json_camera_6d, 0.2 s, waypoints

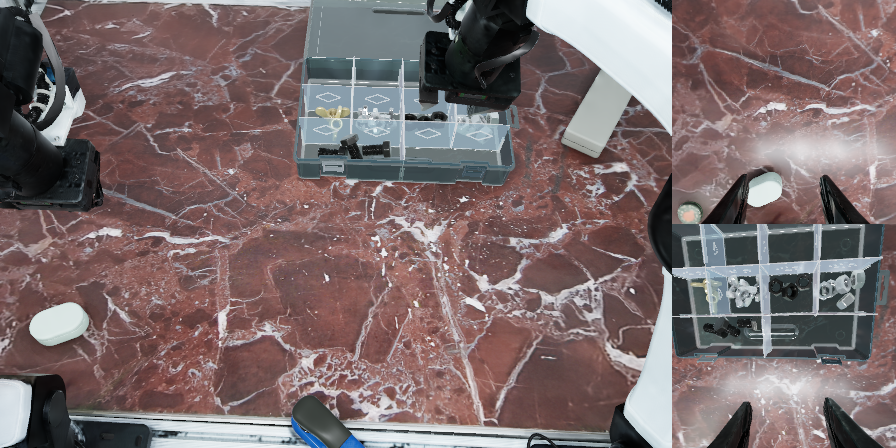R 133 -142 724, -11 28 95, 99 10 8, 49. L -291 -30 684, 2 27 96, 100 4 -3, 49. Camera 708, 0 -53 -85
{"right": {"position": [0.133, -0.142, 0.724], "rotation": [0.069, -0.955, 0.289, 0.992, 0.097, 0.085], "gripper": 0.049}, "left": {"position": [-0.291, -0.030, 0.684], "rotation": [0.046, -0.962, 0.269, 0.999, 0.040, -0.028], "gripper": 0.049}}

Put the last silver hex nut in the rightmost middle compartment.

{"right": {"position": [0.135, -0.140, 0.721], "rotation": [0.073, -0.952, 0.296, 0.992, 0.100, 0.079], "gripper": 0.050}, "left": {"position": [-0.291, -0.030, 0.684], "rotation": [0.046, -0.961, 0.271, 0.999, 0.040, -0.028], "gripper": 0.050}}
